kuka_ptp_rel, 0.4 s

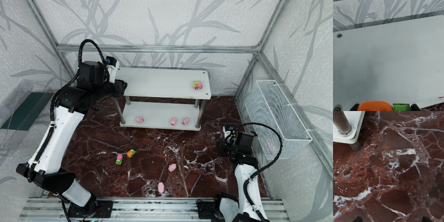R joints -17 55 37 -30 -16 -16, 278 -345 139, 69 6 -72, 8 -100 0, 53. L joints -21 94 121 -57 -4 -3, 414 151 422, 83 -25 -50, -29 -96 1, 46. Camera -110 -52 894, 62 0 -78, 1 -100 0

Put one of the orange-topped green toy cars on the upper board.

R: GRIP(53.5)
L: PTP_REL {A1 0.99, A2 4.46, A3 -6.31, A4 12.55, A5 -3.42, A6 -1.13}
L: GRIP(41.4)
